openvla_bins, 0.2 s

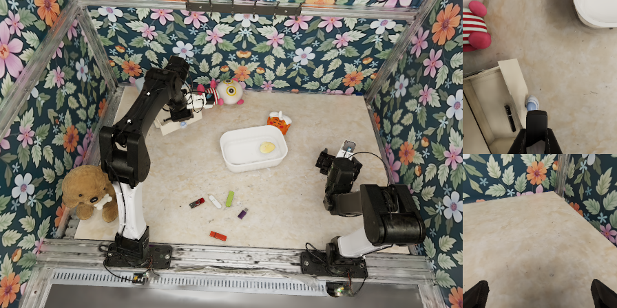R 385 7 1009, 35 -58 74, 93 32 -19, 92. L -158 -136 994, 12 27 96, 20 94 -29, 17. Camera 944, 2 -54 -84

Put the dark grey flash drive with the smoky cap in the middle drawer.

128 128 128 128 128 128 255 120 112 140 132 122 121 6
